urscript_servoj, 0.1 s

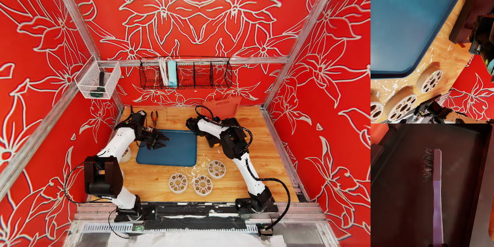R joints 35 140 114 -75 49 98, 430 -163 51, 33 -68 -66, -87 -50 7, 8. L joints -6 91 70 -55 48 -43, 306 147 167, 9 -76 -64, 46 -54 70, 40. Camera -143 45 865, 64 -2 -77, -5 -100 -2
servoj([0.6091, 2.4384, 1.9973, -1.3117, 0.8497, 1.7138]) # right
rq_move(234) # right
servoj([-0.1123, 1.5846, 1.2216, -0.9568, 0.8337, -0.7460]) # left
rq_move(141) # left

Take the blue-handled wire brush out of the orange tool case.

servoj([0.6960, 2.2902, 1.8375, -1.1951, 0.9386, 1.5643]) # right
rq_move(255) # right
rq_move(143) # left
